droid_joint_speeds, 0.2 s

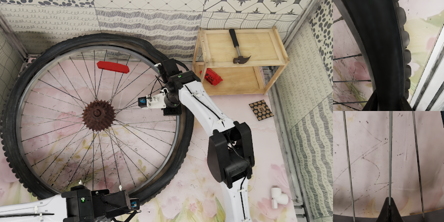R joints 26 128 113 -60 -4 -72, 444 -80 94, 19 17 -97, 97 11 21, 3. L joints -73 77 44 -53 -12 10, 95 108 64, 19 -2 -98, -97 -14 -19, 29. Camera 5 -56 881, 48 -3 -88, 2 -100 4

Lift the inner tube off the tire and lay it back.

[-0.01, -0.01, -0.02, -0.02, -0.04, 0.02, 1.00, -0.01, 0.01, 0.02, -0.08, -0.02, -0.02, 0.75]
